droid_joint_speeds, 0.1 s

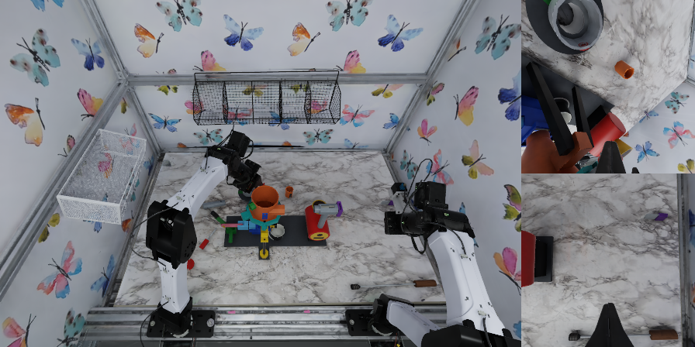R joints -14 61 59 -60 -6 -13, 247 -346 190, 48 0 -88, 0 -100 0, 0. L joints -23 112 105 -57 24 -78, 406 63 188, 21 -52 -83, 70 -51 50, 0. Camera -114 60 881, 63 0 -77, -1 -100 0

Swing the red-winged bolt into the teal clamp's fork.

[0.00, 0.00, 0.00, 0.00, 0.00, 0.00, 1.00, -0.02, 0.06, 0.09, -0.08, 0.04, 0.13, 1.00]
